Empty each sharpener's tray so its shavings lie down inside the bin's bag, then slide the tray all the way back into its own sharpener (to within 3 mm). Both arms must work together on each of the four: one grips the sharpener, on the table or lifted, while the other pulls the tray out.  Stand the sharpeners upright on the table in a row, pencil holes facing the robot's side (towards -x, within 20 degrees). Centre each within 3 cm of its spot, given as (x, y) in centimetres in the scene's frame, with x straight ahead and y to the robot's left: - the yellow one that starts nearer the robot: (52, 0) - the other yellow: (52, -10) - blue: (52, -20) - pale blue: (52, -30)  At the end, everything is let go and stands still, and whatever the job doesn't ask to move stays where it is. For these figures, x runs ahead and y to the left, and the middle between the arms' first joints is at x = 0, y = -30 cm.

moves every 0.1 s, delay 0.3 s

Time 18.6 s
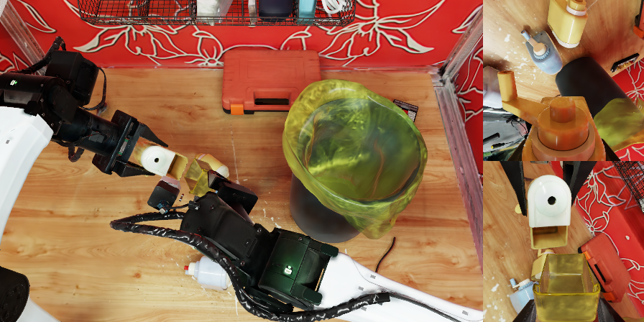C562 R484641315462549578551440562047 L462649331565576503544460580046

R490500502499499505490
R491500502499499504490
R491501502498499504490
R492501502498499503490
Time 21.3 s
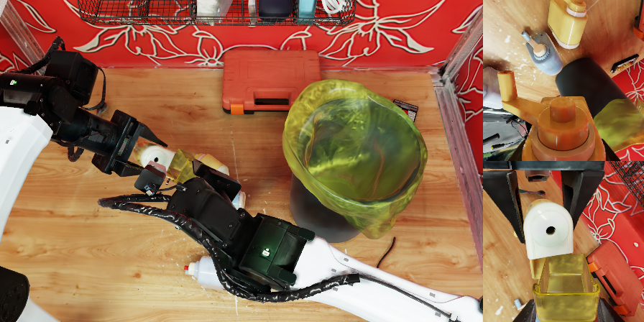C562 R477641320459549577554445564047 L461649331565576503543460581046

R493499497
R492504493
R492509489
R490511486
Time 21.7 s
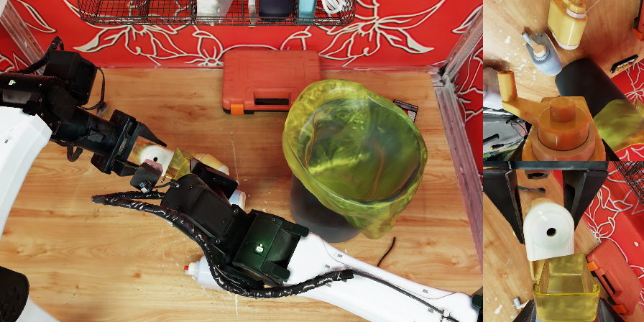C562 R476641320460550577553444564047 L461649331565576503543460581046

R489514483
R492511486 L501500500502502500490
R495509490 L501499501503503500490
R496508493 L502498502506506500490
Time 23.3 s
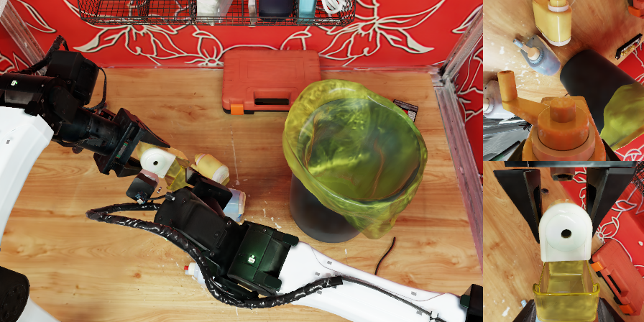C562 R474645318460549578555445563047 L463649331566575503556448564046

R496504500 L501496501503501499490
R496503500 L501496501
R497504499 L500497500
R498503499 L500498500
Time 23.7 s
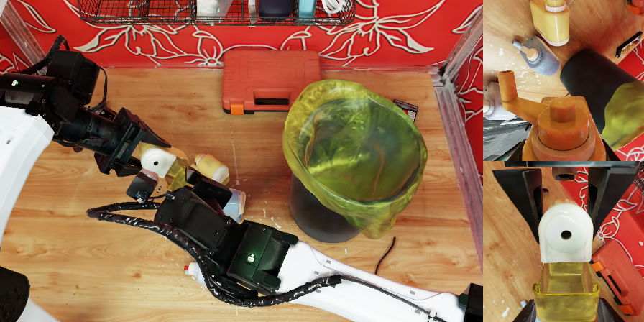C562 R474645319460548578555445563047 L463648332566575504557446562046

R499503499
R499502499
R499502498
R499502498
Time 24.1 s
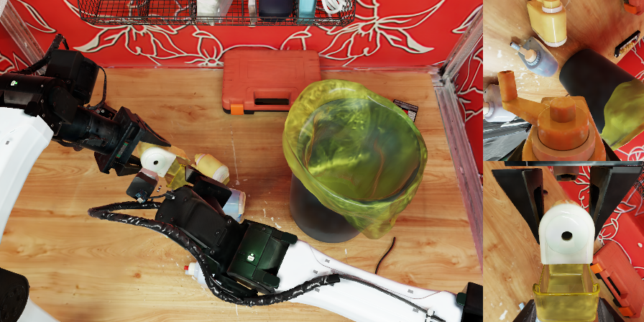C562 R474645319459547578555444562047 L463648332567575504557446561046

R499502498
R499502498
R499502498
R499502498
R499502498
R500502499
R497506511
R494510523500500500490
R492511525
R491508520
R496504512
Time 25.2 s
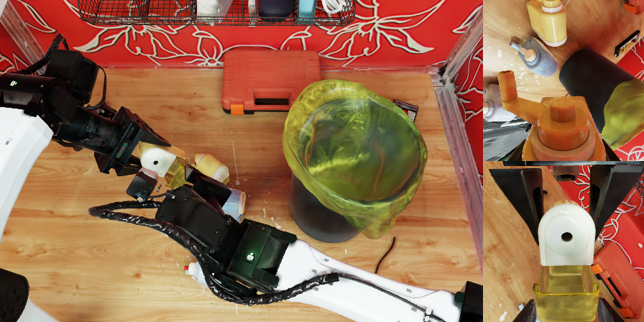C562 R473647321459547578555444562047 L463648331567574504557446561046

R499501509
R501500507
R502499506
R502499505500501499530
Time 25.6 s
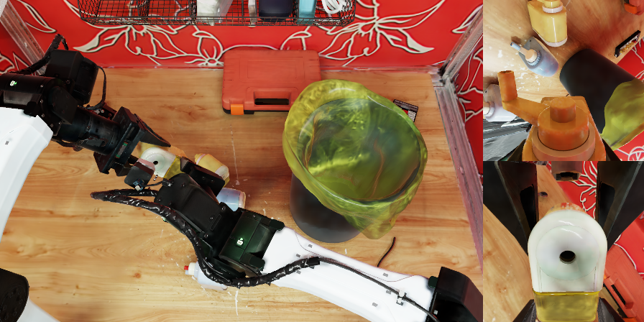C562 R470650326458547578555445563047 L462648332566575504557445561046

R502499504500501499530
R502499504500501499526
R505496506501503499500 L498502500
R505494505501503499500 L497503501501499503490
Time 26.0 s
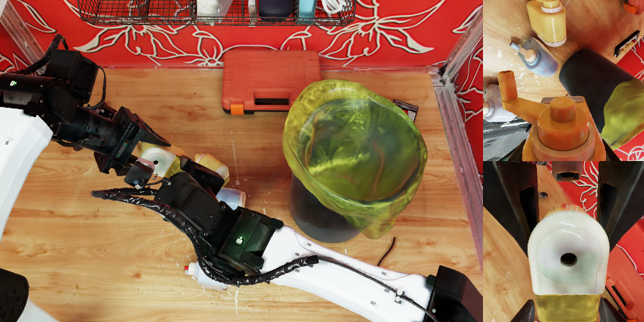C562 R469650326456547576554446564074 L463647332568573504556444561046

R505494504501503499500 L497503501501499503490
R506497504501503498500 L497503501501499503490
R510497497501503498500 L497504501500499503490
R513494491501503499500 L497505501500500503490
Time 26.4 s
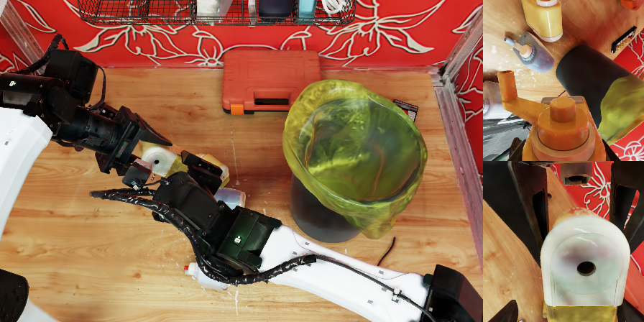C562 R469649326456547576554446564075 L464647331569572504556444561046

R514489485 L498505501
R517485480 L499504501
R514486482 L500503500
R510491486 L500503500
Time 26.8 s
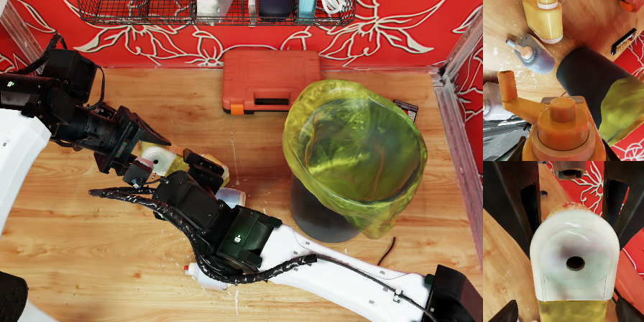C562 R471649326459548578554444563075 L463647331568574505556444561046

R507499492 L500502500
R506503493 L501502500
R505503493 L501502500
R505502494
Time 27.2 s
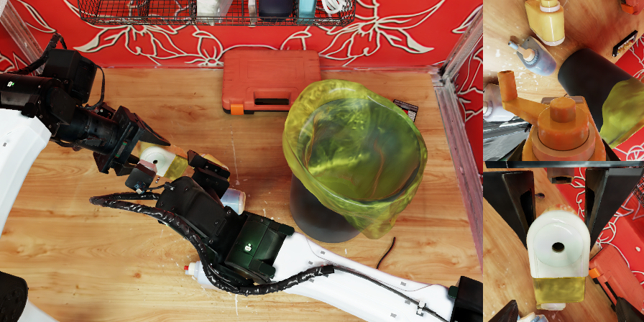C562 R473645323459546579555443562075 L463647332567574505557445561046

R504500494
R502496496
R501495498
R500497500
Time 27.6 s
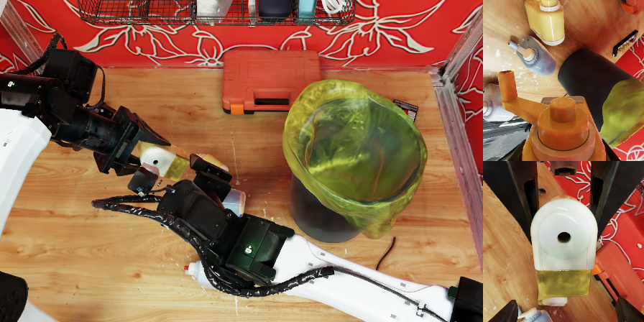C562 R474647322460548578554444562075 L463647331567574505557445561046

hold
hold
hold
R507496501 L491509508502502505490
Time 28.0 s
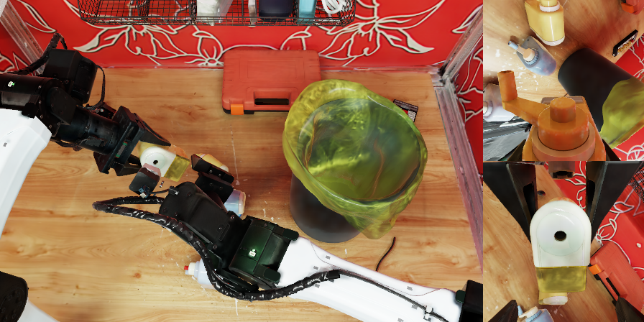C562 R474645321459547579556444562075 L463647331567574505557445561046

R513492502499499500500 L482517516505504510490
R524486503 L468528529509507518490
R530481504498497500500 L458532537512510523490
R537480505497496500500 L446536545515515528490
R538481505497495500500 L439540547515519532490
R539486503496495501500 L436544548514524534490
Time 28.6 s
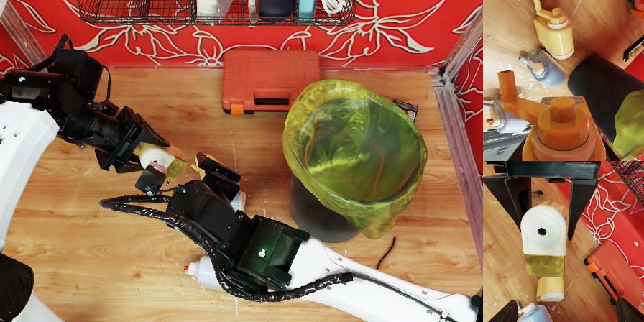C562 R480641321459546579557446562075 L458655338558581504567449554046

R538490502495495501500 L435546548512527535490
R535495501494496502500 L436546547510528534490
R532497500494496503500 L437544546508527533490
R525502500494497504500 L444540543506524529490
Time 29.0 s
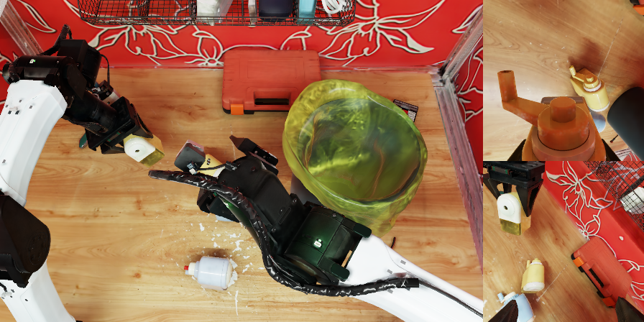C562 R494632324457545578560450562076 L443670354535594507588465531046

R520505500493497504500 L450536542506521525490
R509506499494497503500 L463529536504514517490
R502507498496496502500 L474524530503508511490
R497506498497496501500 L481518523503503507490
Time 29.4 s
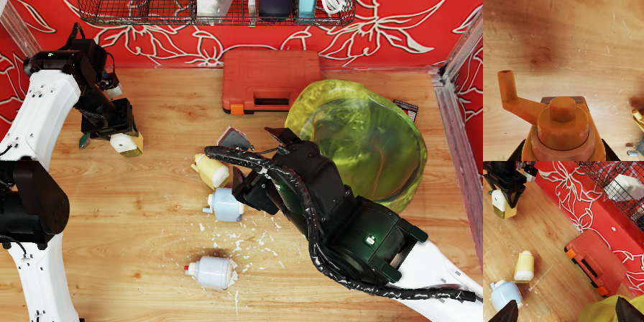C562 R505629325456546578564455562076 L429686367512599506599488505046

R497505498498497500500 L485516516502500505490
R497502500 L486512511501499504490
R498502500 L487510512502499504490
R498502501 L487505509502498504490
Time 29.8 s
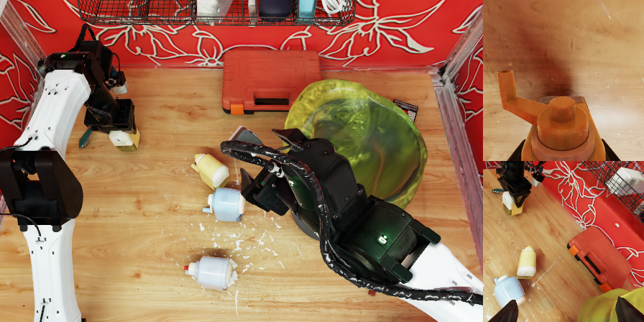C562 R506630324455547576563457565076 L426695374506600507600494497046

R499502501 L487501506502498504490
R499502501 L488501505502498504490
L488501504501498503490
L488502503501498503490
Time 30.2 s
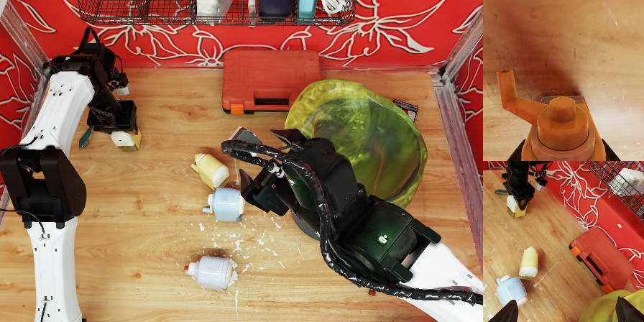C562 R506631324453547575563458566076 L425697376506600507600494496046

L488502502500498503490
L490501502500498503490
L493501502
L496501500
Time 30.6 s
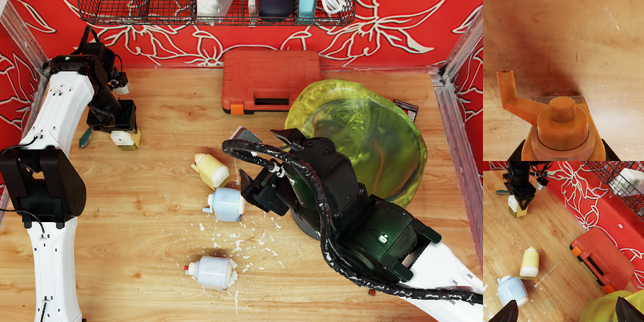C562 R506631324453547575563458566076 L424697377505600508600495496046

L499501499
hold
hold
hold
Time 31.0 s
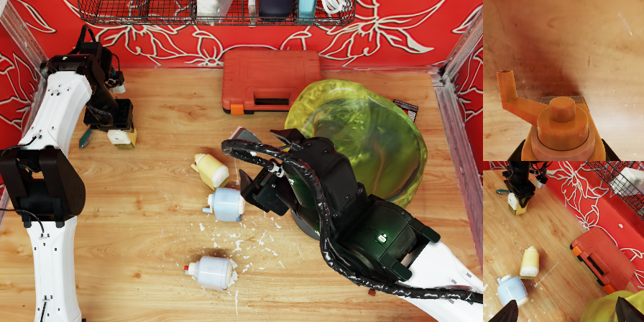C562 R506631324453548574563458566076 L423697378503600509600497497046

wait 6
L500501499500500500525
L500500499500500500525
L500501499500500500522
hold
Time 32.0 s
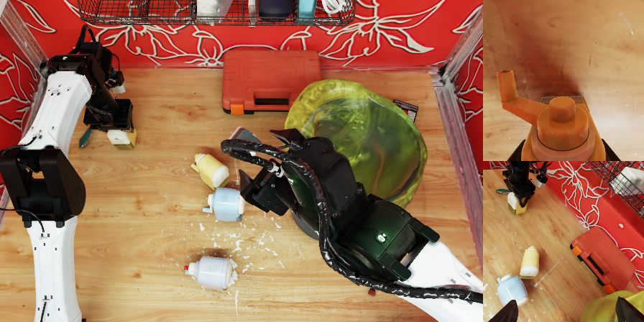C562 R506631324453548574562458566076 L423697378503600509600498497048

hold
hold
hold
L500497502
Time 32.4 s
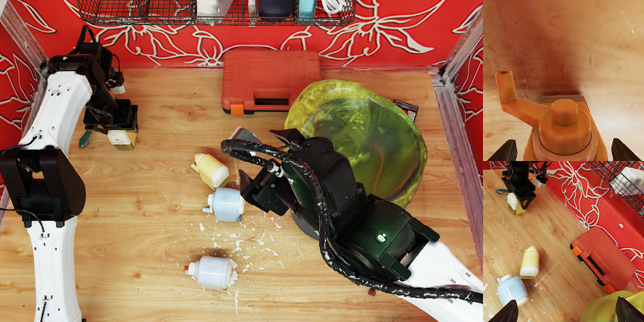C562 R506631324453548574562458566076 L422698377502600508600498497070

L500489500
L500482498
L500469493
L499456488
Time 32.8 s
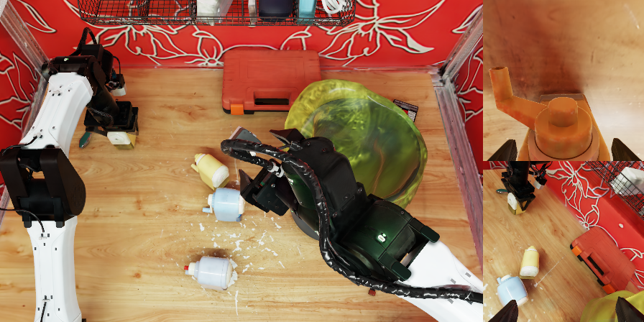C562 R506631324453548574562458566076 L422698377502600507600498497070

L499439484
L499426483504500500500
L512429481503495500511
L526440476501490500511
L546459470498482500506
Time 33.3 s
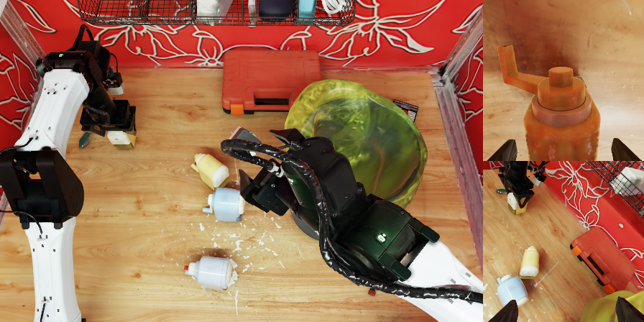C562 R506631324453548574562458566076 L422689374503600507600498497070

L565471468496477499500
L578480469498472499500
L581486470499468500500
L578492470500464501500
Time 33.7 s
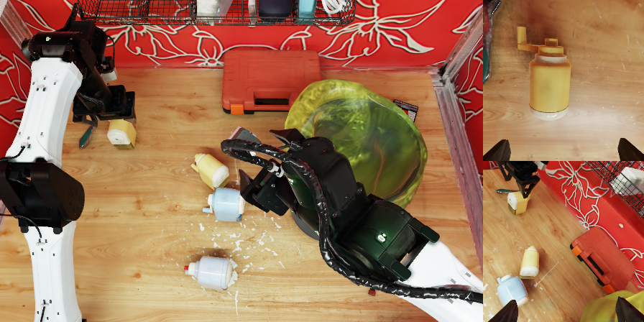C562 R506631324453548574562458566076 L432676368501600508600499510081

L575495471502461502500
L568499472503461502500
L562503473504462502500
L550509478504466502500
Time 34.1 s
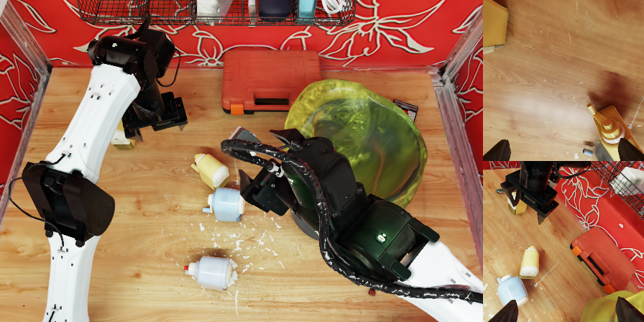C562 R506631324453548574562458566076 L461675359498600506594500535081

L540514483503470502500
L521518491502479502500
L507520498501486503500
L498515502500492503500
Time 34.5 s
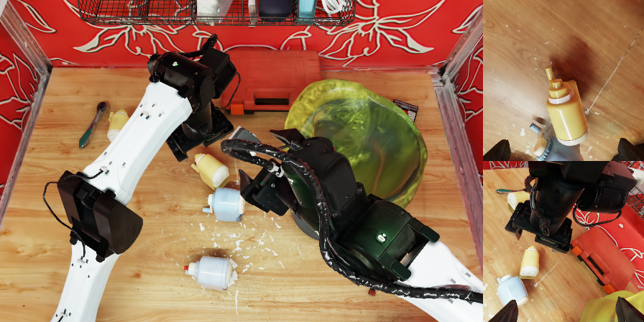C562 R506631324453548574562458566076 L480675350495599509579499561081

L498504504502495502500
L498500503502497501500
L498500502
L497501501
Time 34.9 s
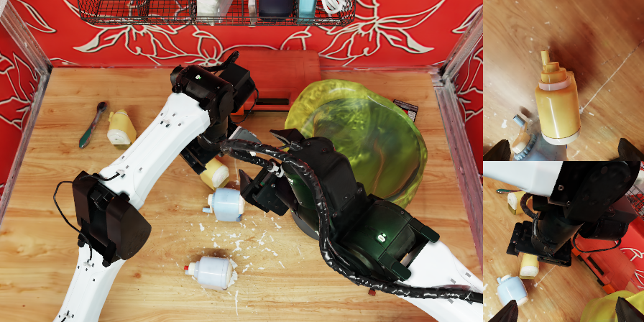C562 R506631324453548574562458566076 L483680348493599508573500569081

L496500500
L497500499
L497500499
L498498500
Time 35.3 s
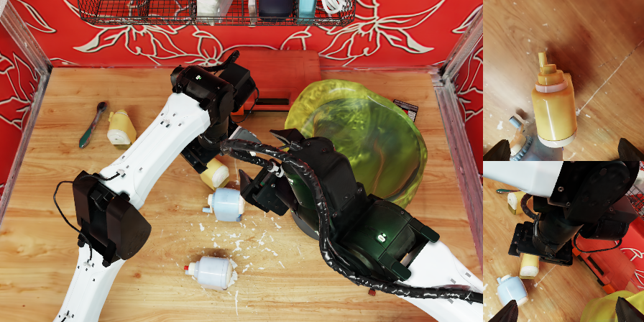C562 R506631324453548574562458566076 L483681349493599509572499570081

L499498500
L500498500
L500498500
L500498500
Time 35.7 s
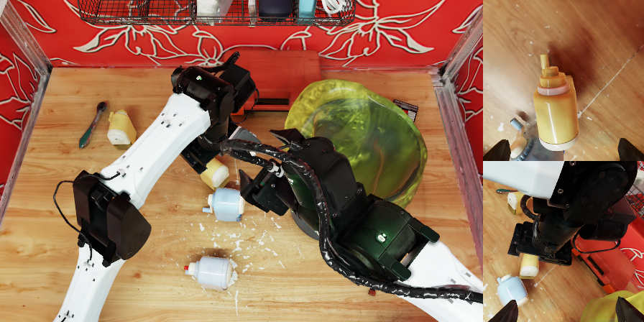C562 R506631324453548574562458566076 L483681349491599509572500570081

L496507499500497500500
L493515499500494500500
L492524500500493500500
L495525506503494498500
L499521509505497497500
L502517510506498496500
L504509511506499496500
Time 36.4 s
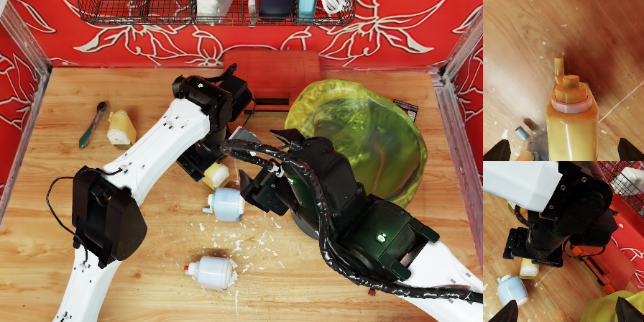C562 R506631324453548574562458566076 L479690347488599504568506574081

L505503510506500496500
L505497508505500497500
L503495505503500498500
L502493504503500498500
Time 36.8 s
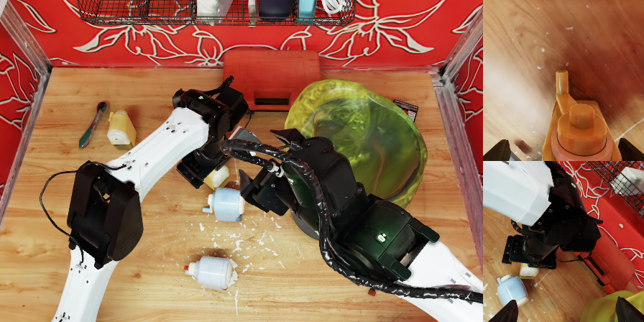C562 R506631324453548574562458566076 L478697348489599505566504575081

L502493503
L502493502
L501493501
L501493501
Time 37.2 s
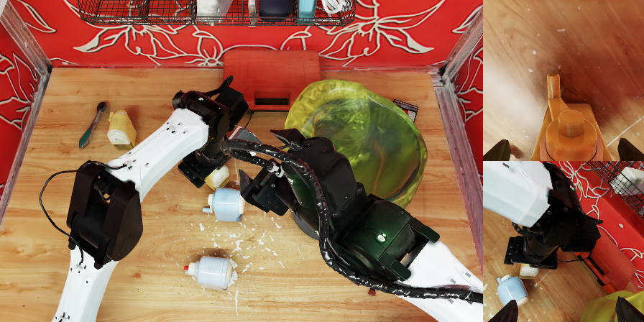C562 R506631324453548574562458566076 L479698349490599507566502575081

L501495501
hold
hold
hold
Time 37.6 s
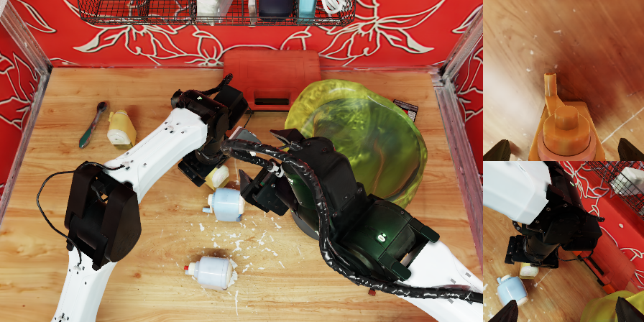C562 R506631324453548574562458566076 L479696350491599509566500575081

L500500500500500500460
L500500500500500500460
L500500500500500500460
L500500500499500500460
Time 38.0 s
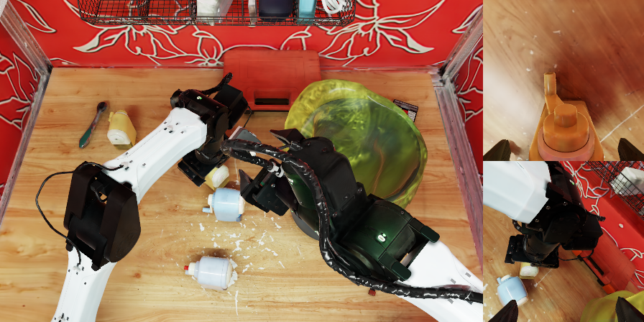C562 R506631324453548574562458566076 L479696350491599509566500575063

L500500500499500500460
L500500500499500500460
L500496500
L500492500
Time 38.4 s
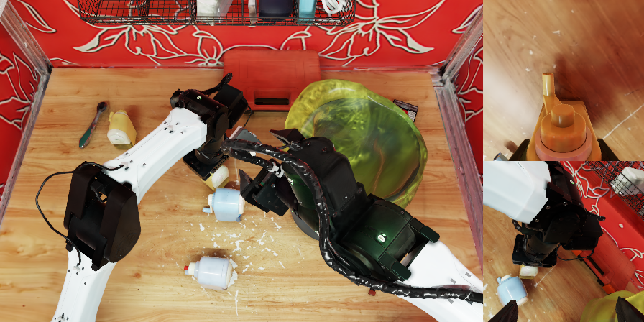C562 R506631324453548574562458566076 L479696350491599509566499575045

R488502498499497497500 L501482500
R475504496499494494500 L500475500
R460511494498491492500 L490461510504498496490
R451518490496489490500 L479454519508495493490
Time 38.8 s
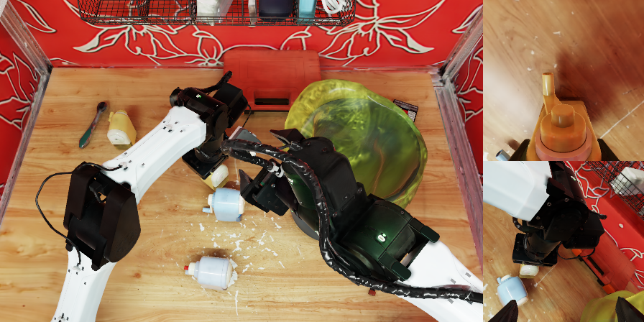C562 R506631324453548574562458566076 L479694350491599509566499575045

R450525490495490490500 L470447510506495485490
R451528492494492491500 L469435501505496476490
R458527493494494493500 L476429480502501467490
R463524495495495494500 L485433465498505461490
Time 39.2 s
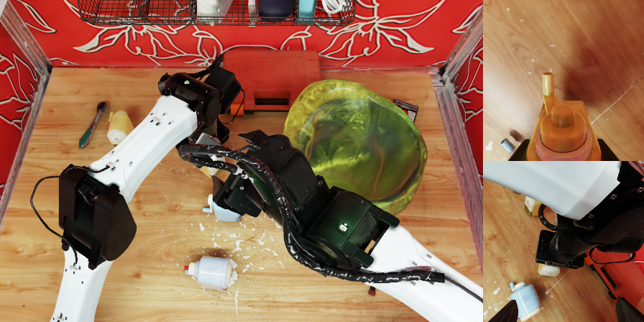C562 R489636323448554566550457575076 L474683355495599513562493578045

R478516497497498497500 L495445453495509457490
R489509499 L501454448493511456490
R497502499 L507464448492511458490
L511467452494510461490
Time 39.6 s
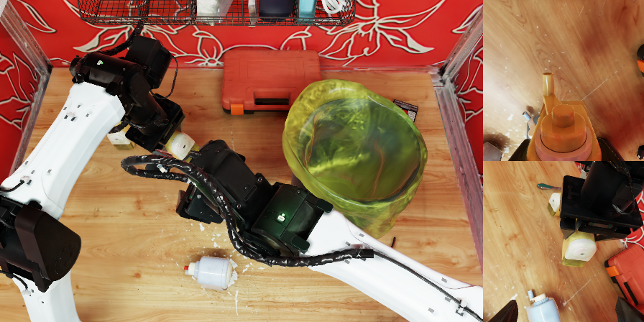C562 R476645322448561560542457580076 L460661348525596515551474582045

L516476468497509471490
L518483482499508480490
L518489494501506487490
L515494497501505490490
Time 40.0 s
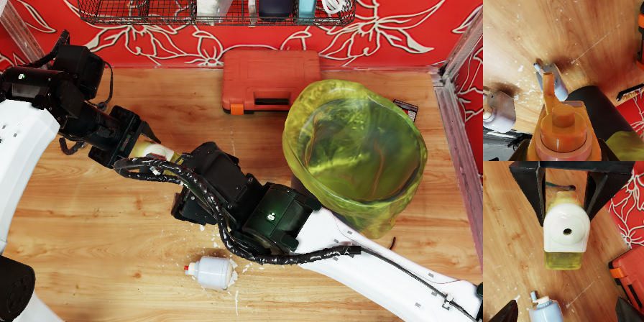C562 R476645322448561559541457580076 L456652333554584506544465583045

L513495498500504492490
L512496498500504492490
L510496499501503493490
L507498500501502495490
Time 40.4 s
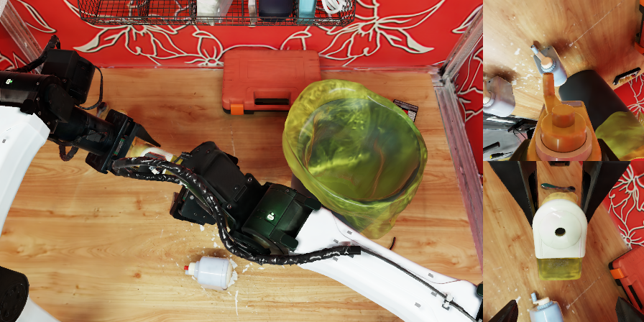C562 R475645322448561559542458580076 L458650332559580505544463582045

L505499501501501497490
L503498501
L502498501
hold
